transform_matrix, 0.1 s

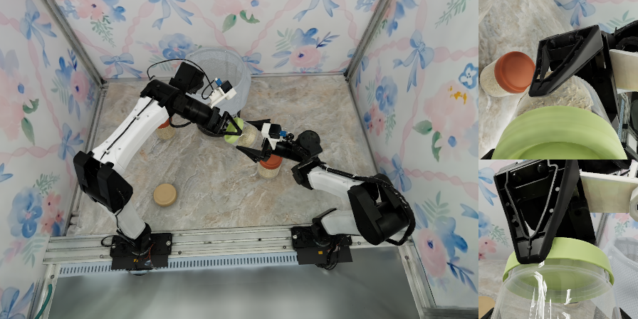R 254 -49 264, 29 94 15, 93 -32 20, 78. L 262 -13 285, -17 -82 -55, -62 -34 70, 81. Camera -181 -6 938, 47 -3 -88, -5 -100 1
right matrix: -0.234 0.927 0.294 0.254 -0.077 -0.319 0.945 -0.049 0.969 0.198 0.146 0.264; gripper: 0.078
left matrix: 0.766 -0.621 -0.168 0.262 -0.458 -0.343 -0.820 -0.013 0.451 0.705 -0.547 0.285; gripper: 0.081

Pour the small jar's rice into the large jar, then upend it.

right matrix: -0.236 0.927 0.291 0.252 -0.078 -0.317 0.945 -0.049 0.969 0.200 0.147 0.264; gripper: 0.067
left matrix: 0.884 -0.436 -0.168 0.261 -0.368 -0.428 -0.826 -0.003 0.289 0.792 -0.538 0.294; gripper: 0.040
